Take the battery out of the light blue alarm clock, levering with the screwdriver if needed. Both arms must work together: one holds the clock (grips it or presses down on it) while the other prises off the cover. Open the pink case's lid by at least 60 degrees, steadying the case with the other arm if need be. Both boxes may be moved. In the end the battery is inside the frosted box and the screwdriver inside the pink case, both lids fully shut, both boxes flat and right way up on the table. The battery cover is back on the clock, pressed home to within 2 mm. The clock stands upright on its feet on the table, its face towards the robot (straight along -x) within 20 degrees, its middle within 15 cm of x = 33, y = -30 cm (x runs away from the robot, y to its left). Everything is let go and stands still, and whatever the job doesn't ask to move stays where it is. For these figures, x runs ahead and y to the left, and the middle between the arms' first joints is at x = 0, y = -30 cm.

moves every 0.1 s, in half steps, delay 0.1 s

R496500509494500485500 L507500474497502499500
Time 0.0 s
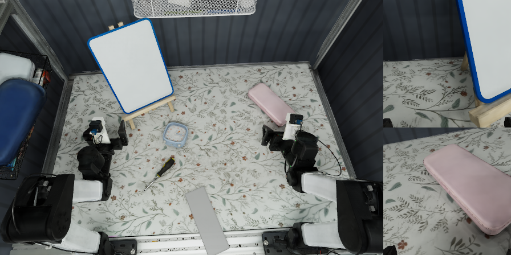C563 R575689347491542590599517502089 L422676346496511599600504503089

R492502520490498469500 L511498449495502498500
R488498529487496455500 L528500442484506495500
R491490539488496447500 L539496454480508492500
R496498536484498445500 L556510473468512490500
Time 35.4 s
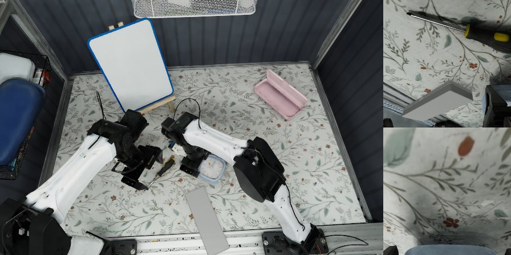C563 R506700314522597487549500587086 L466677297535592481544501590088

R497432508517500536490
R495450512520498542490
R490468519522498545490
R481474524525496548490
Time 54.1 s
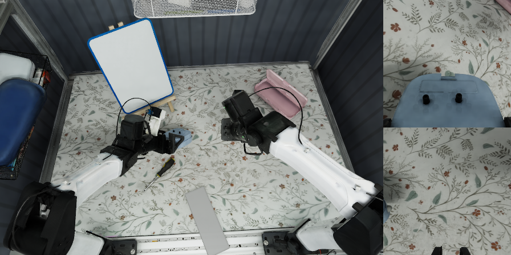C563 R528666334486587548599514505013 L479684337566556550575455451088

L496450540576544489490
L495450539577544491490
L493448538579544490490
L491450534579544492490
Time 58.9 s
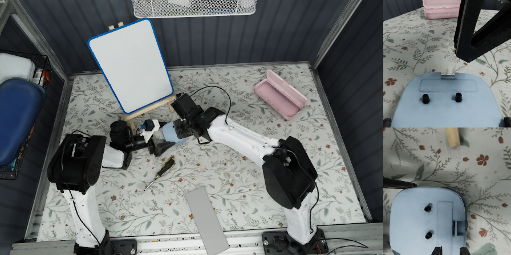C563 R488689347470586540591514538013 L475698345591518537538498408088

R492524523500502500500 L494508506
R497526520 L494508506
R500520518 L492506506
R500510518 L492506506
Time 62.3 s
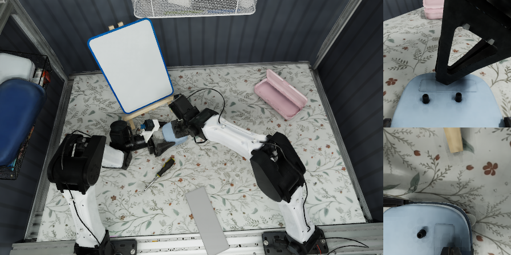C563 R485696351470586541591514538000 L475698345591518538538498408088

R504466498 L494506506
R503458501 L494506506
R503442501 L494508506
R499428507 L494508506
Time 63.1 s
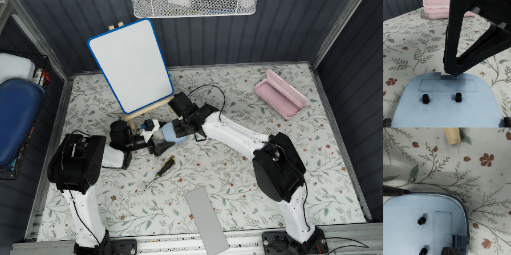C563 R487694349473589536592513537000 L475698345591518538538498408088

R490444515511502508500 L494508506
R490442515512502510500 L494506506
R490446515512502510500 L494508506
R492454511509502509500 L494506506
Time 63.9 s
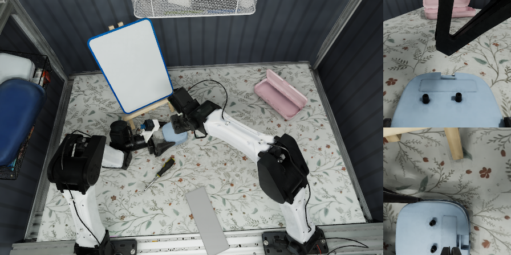C563 R485686351469586540591515538000 L475698345591518538538498408088

R502510499 L494508506
R501510497 L494506506
R501510497 L494506506
R501510497 L494506506
R502510499 L494508506
R502510499 L494508506
R502510499 L494506506
R501510497 L494506506
R501510497 L494508506
R501510497 L494508506
R502508499 L494506506
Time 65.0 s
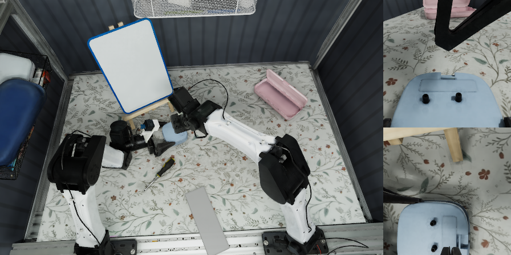C563 R485686351469586540592515537000 L475698345591518538538498408088

R500506500 L494506506
R500504500 L494506506
L494508506
L494508506
R501518502498500501514 L494508506
R505532504498500501510 L494506506
R506542506498500501510 L494506506
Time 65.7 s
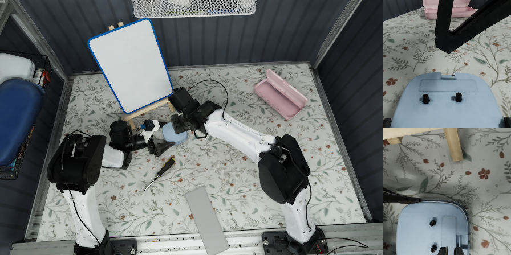C563 R486688351469586540592515537012 L475698345591518538538498408088

R506544506 L494508506
R502532508 L494506506
R498532505 L494506506
R496536502 L494508506
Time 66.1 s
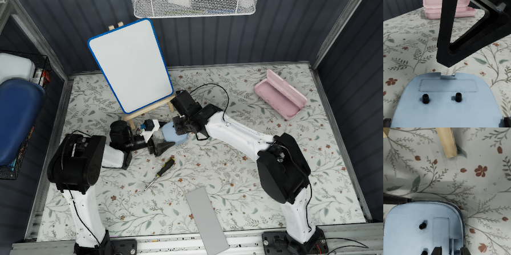C563 R487691352469586541592515537013 L475698345591518538538498408088

R497534499 L494508506
R501536497 L494506506
R503536496494498497500 L494506506
R503532496494498497500 L494506506
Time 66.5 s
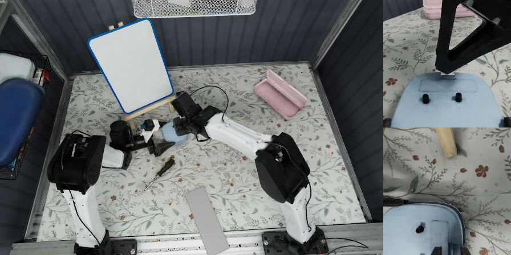C563 R487693352469586541592515537013 L475698345591518538538498408088

R503534496494498497500 L494506506
R502534495494498497500 L494508506
R502532495494498497500 L494506506
R503530496495498498500 L494506506
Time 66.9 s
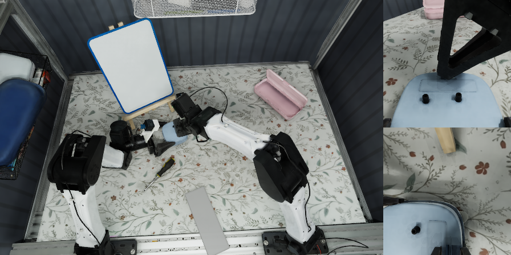C563 R487695352470586540592515536013 L475698345591518538538498408088

R503526496495498498500 L494508506
R503524496 L494506506
R501520497 L494508506
R503520496496498497495 L494508506
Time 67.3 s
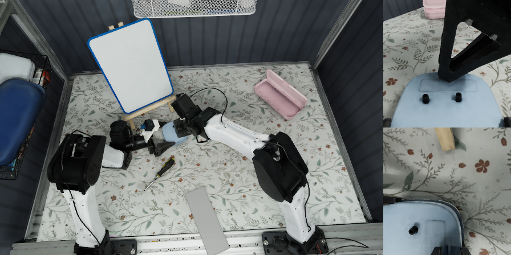C563 R487696351470587540592515536013 L475698345591518538538498408088

R503518496496498497495 L494506506
R503514496496498497494 L494506506
R505514497496500497495 L494506506
R507516496 L494506506
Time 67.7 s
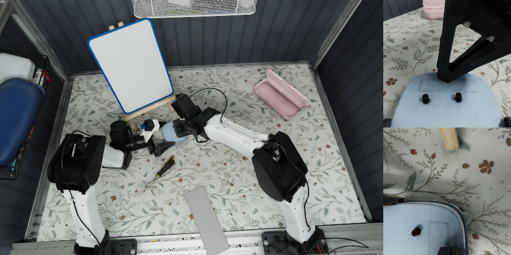C563 R486696351469586540591516537001 L475698345591518538539498408088

R506514494 L494506506
R506514494 L494506506
R504514495 L494506506
R504514495 L494506506
R504514495 L494506506
R504514495 L494506506
R504514495 L494508506
R504508495 L494508506
R504500498 L494506506
R504494498 L494506506
R502488499499500498500 L494508506
R502482499 L494508506
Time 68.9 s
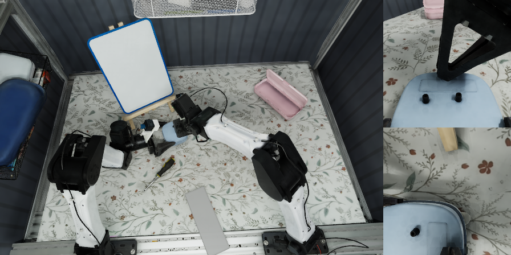C563 R486696352469587539591516537000 L475698345591518538539498408088

R501476502 L494506506
R501466502 L494506506
R501458502503500501500 L494506506
R501442502 L494506506
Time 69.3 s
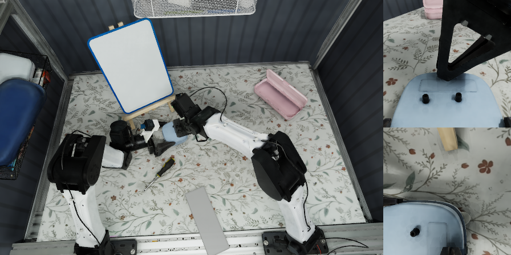C563 R486696352470587538592515537000 L475698345591518538539498408088

R501428502 L494506506
R501428502 L494508506
R499430503 L494508506
R500430504505500504500 L492506506498494501490
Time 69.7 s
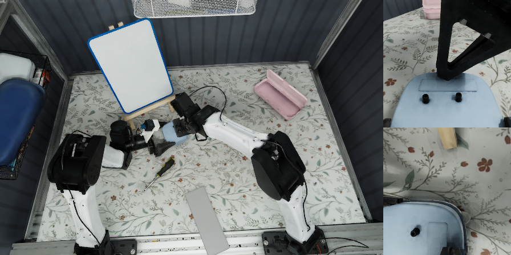C563 R487696351471588537592515537000 L475698345591518537538498407088

R498430505507500505500 L492506506498494501490
R498432505507500505500 L492506506498494501490
R498432505507500505500 L490508507498494501490
R497434506508500507500 L490508507496494502490
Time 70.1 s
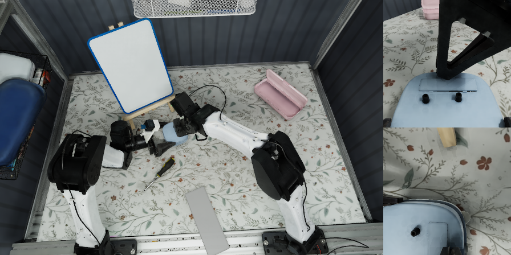C563 R487695351472589536592514537000 L475698345591518536537499407088

R495438507508500507500 L489508510496492502490
R495444507509500509500 L489510510495492503490
R495446507509500509500 L489510510495492503490
R493452508509500509500 L489512510495490503490
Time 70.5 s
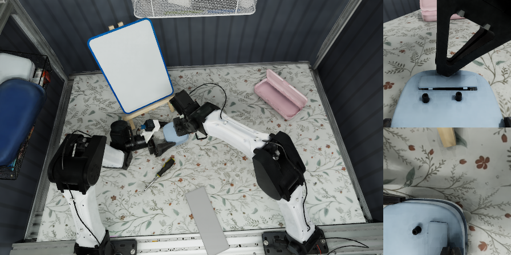C563 R487693351472589536592514537000 L475697344592517535536500407088

R494462510508500507500 L487514509495490503490
R491474509507500505500 L487518509493488504490
R493494508 L488514507493490504490
R496544502 L488514507495492503490
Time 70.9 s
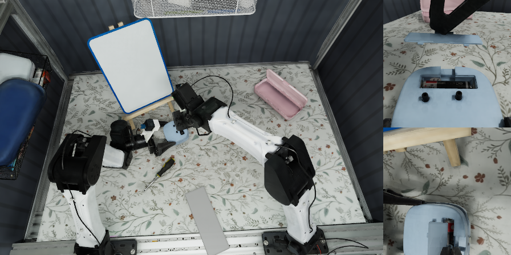C563 R486677353465583544591518538000 L475697345592517536537500407088

R502580495488500490500 L488514507495492503490
R503584494487500489500 L488514507495492503490
R503578494488500490500 L488514507495492503490
R503558494491500491500 L489514506495492503490
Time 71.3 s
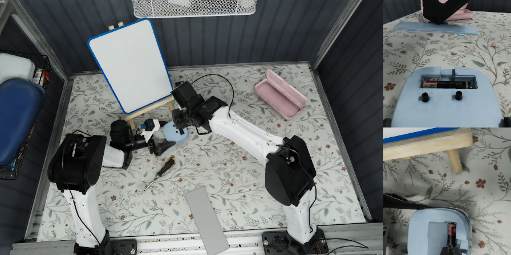C563 R486684352468585541591517538000 L475697345592517536537500407088

R501528497 L489514506495492503490
L489514506495492503490
R496490502 L489514506495492503490
R496490502 L489514506495492503490
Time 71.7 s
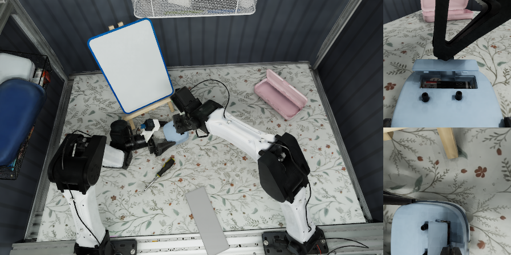C563 R487688352470587539592515537000 L475697345592517537537499407088

R498490501 L489514506495492503490
R499490503 L489514506495492503490
R526480502504502498500 L489514506495492503490
R556468502505504493500 L489514506495492503490
R552470500505502493500 L489514506495492503490
R570464495508504489500 L489514506495492503508
R579466490509502486500 L489514506495492503500
R581474482508502485500 L489514506495492503500
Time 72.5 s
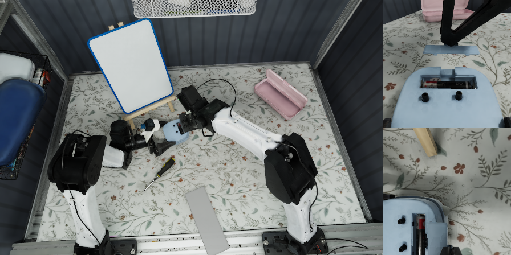C563 R496688352476588541593509535000 L475697346591518538538499408088

R584486487511502483500 L492512502495494503500
R587498488513502482500 L494508497
R584508487512502480500 L495506496
R579518490511502483500 L495506496
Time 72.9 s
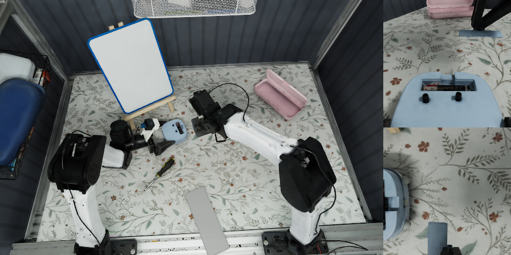C563 R510690348486589543594499534000 L474698346590518539540499408088

R571520497515502485500 L495506496
R563520496514502488500 L495506496
R539504502512502493500 L495506496
R526500507513502495500 L495506496
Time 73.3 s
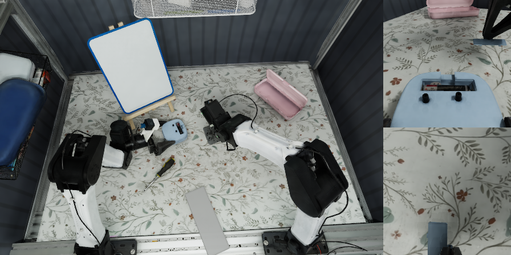C563 R521698346494589544594490533000 L474698346590518539540499408088

R520498508512500498500 L495506496
R524506503510500497500 L495506496
R523504501507500496500 L495506496
R516500505508502498500 L495506496498500501490
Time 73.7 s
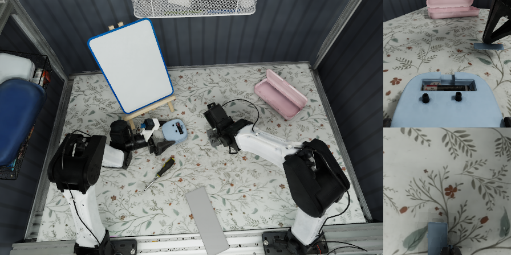C563 R524701346496588547594487532000 L474698346590519539540499408088

R509500504507500501500 L495506496
R507504501 L495506496
R507504501 L495506496
R507506501 L495506496
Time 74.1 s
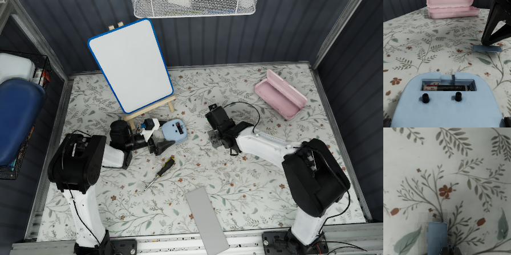C563 R524702347496587549594486532000 L474698346590518539540499408088

R506510499 L495506496
R507514496 L495506496
R507512496 L495506496
R507508496 L495506496
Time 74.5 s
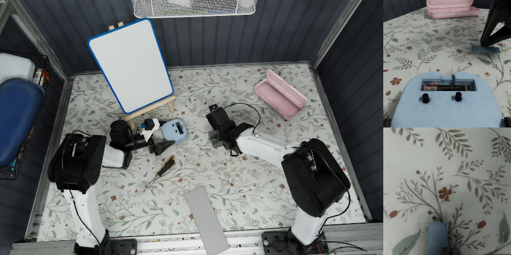C563 R524703347495586550594487532000 L474698346590519539540499408088

R507508496 L495506496
R509510495 L495506496
R509510495 L495506496
R508508494 L495506496
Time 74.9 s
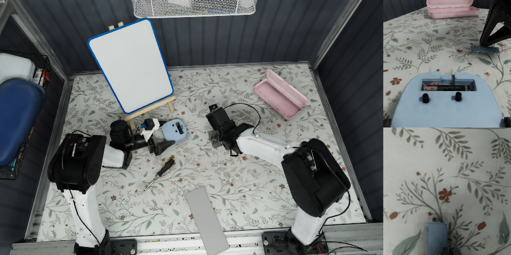C563 R524703347495586551594487532000 L474698346590519539540499408088

R504506495 L495506496
R503504496 L495506496
L495506496
L495506496
L495506496
L495506496
R500502500 L495506496
R500504500 L495506496
R500504500500500500508 L495506496
R500504500500500500508 L495506496
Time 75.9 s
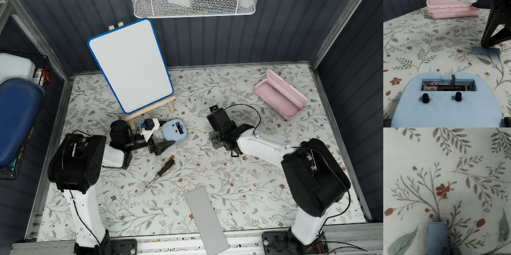C563 R525704347496587550594486532001 L474698346590518539540499408088

R500502500500500500511 L495506496
R500498500500500500507 L495506496
R498482501500502500509 L495506496
R496470500500502500506 L495506496
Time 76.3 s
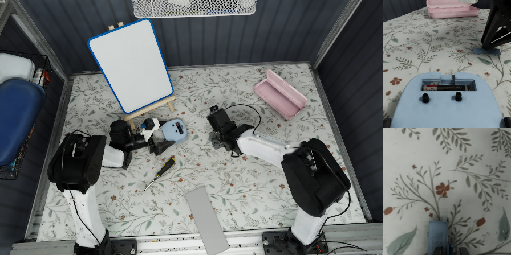C563 R525704346496587550594486532014 L474698346590518539540499408088

R484454491497508504507 L495506496
R470436486496514509500 L495506496
R449430473492526515505 L495506496
R431434455489532522500 L495506496
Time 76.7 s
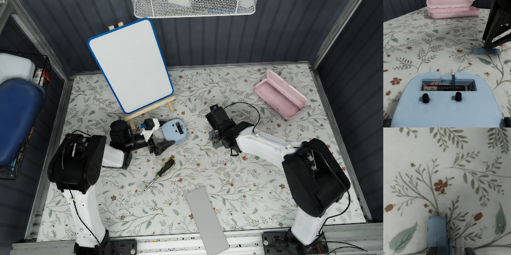C563 R523700345498588547595488528022 L474698346590519539540499408088

R446448458490528519500 L495506496
R450460452487532518500 L495506496
R448468448483538520500 L495506496
R453468457485534519500 L495506496
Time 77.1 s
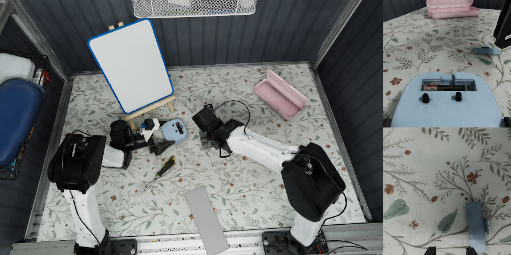C563 R514695340497590543599496515023 L474698346590519539540499408088

R440476450483536520505 L495506496
R438488442477540521505 L495506496
R450496447477534517500 L495506496
R442496442476536519500 L495506496
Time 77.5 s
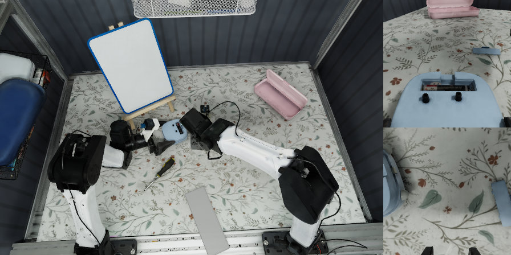C563 R504691334494592539600506500028 L474698346590519539540499408088

R438494438476540519500 L495506496
R446494449480534517500 L495506496
R441494443478536518506 L495506496
R440496437476540519506 L495506496
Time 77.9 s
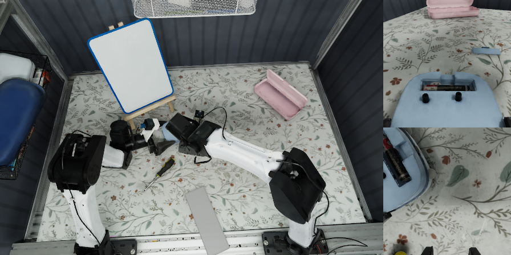C563 R496691327492594533598514484030 L474698346590519539540499408088

R448496448479534516500 L495506496
R442498442478536518500 L495506496
R438500438476538519500 L495506496
R450500447479534516500 L495506496
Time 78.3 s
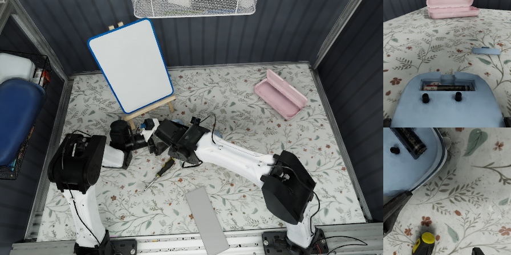C563 R487691321488595528592521467033 L474698346590518539540499408088

R443500444477534517505 L495506496
R449502446479534516505 L495506496
R448502448479532516500 L495506496
R461500457483524511500 L495506496
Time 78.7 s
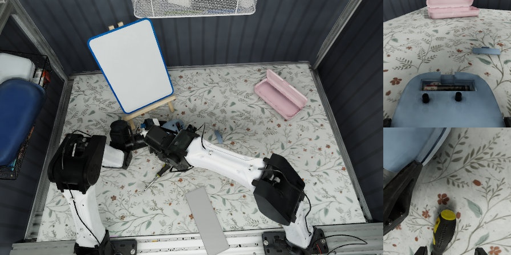C563 R478691315484596523584525452037 L474698346590519539540499408088

R467500463484520508500 L495506496
R472500468486520507500 L495506496
R472500468486518507500 L495506496
R473502467488514507500 L495506496
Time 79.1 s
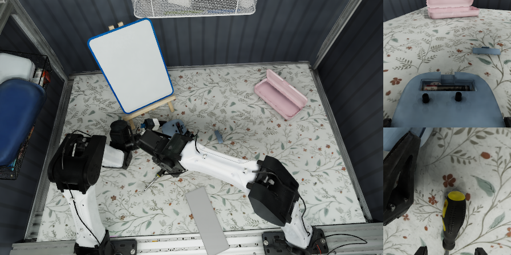C563 R474692312482596520578527444037 L474698346590518539540499408088

R476500467489512506500 L495506496
R476498472489512506500 L495506496
R475498475489510506500 L495506496
R474498476489510506500 L495506496
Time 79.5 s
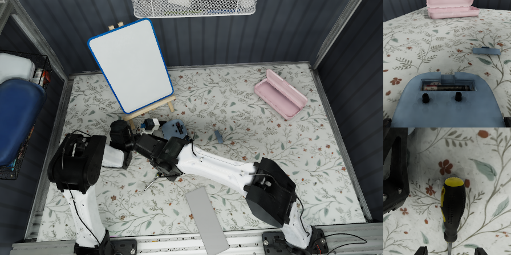C563 R472692310480596518574527439037 L474698346590519539540499408088

R478498475491508505500 L495506496
R483498477493506504500 L495506496
R487498480494504501500 L495506496
R490498485 L495506496
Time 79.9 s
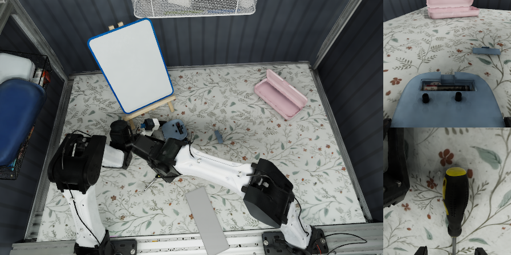C563 R470693308479596518572527436037 L474698346590519539540499408088

R490496485 L495506496
R492496484 L495506496
R492496484 L495506496
R495498487 L495506496
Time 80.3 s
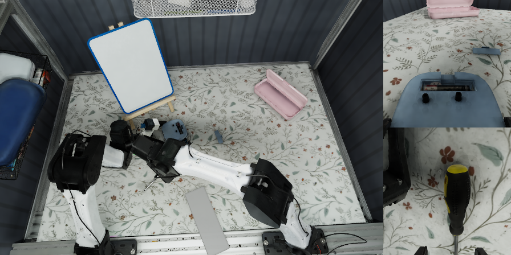C563 R469692308479596517571527435037 L474698346590519539540499408088

R501502488 L495506496
R503504494 L495506496
R504502498 L495506496
L495506496
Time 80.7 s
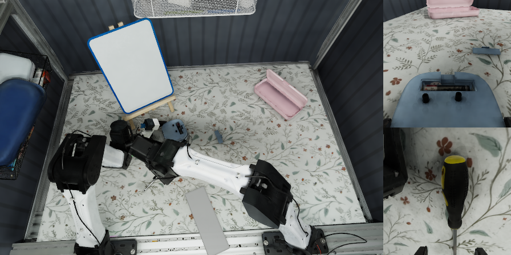C563 R469692306480597516571526435037 L474698346590518539540499408088

L495506496
L495506496
L495506496
R493520504 L495506496
R489536506 L495506496
R487544505 L495506496
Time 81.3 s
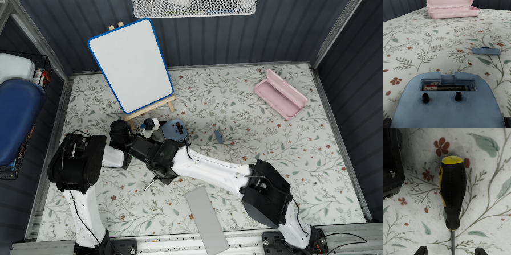C563 R469694307480597515571525435037 L474698346590518539540499408088

R488544507 L495506496
R489540506 L495506496
R491536505 L495506496
R495536503 L495506496
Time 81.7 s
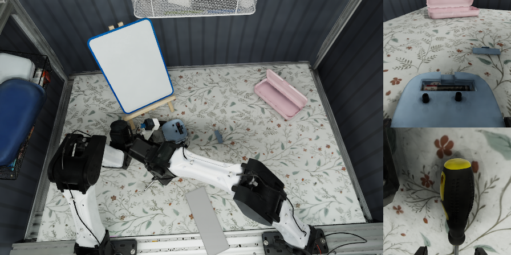C563 R467699308479597516571526435037 L474698346590518539540499408088

R498534501 L495506496
R500532500 L495506496
R500532500 L495506496
R499532503 L495506496
